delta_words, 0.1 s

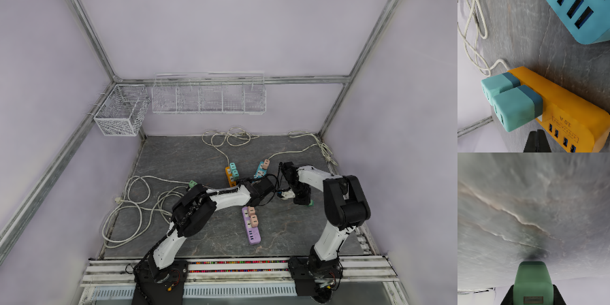R 373 845 388, 52 85 -8, 27 -7 96, 26. L 55 812 469, -24 60 76, 15 80 -58, 0. Camera 884, 0 77 63, 100 0 0

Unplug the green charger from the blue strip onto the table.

R right 3 down 4 near 9 tipnear 3 tipright 1 close 26 L down 2 tipaway 0
